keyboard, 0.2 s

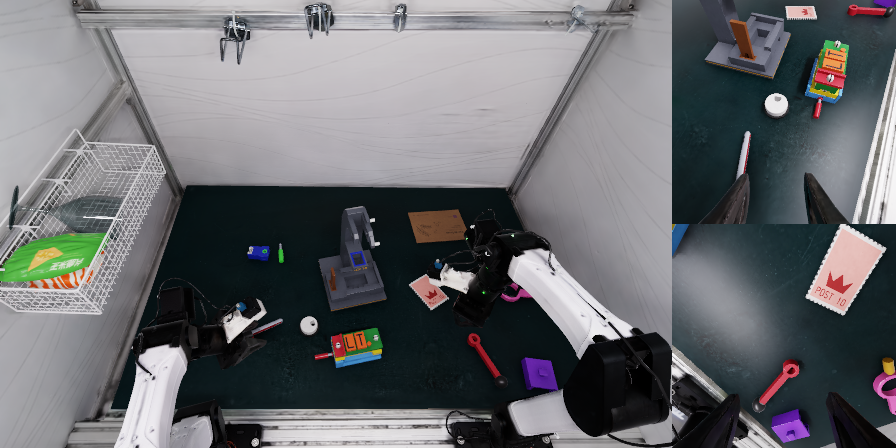R 305 745 365, -8 100 1, 55 4 83, 68. L -168 754 309, 67 64 38, 49 1 -87, 46. Camera 877, 1 77 64, 100 -1 0

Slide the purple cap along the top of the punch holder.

R> d22 f1 s4 e5 z7
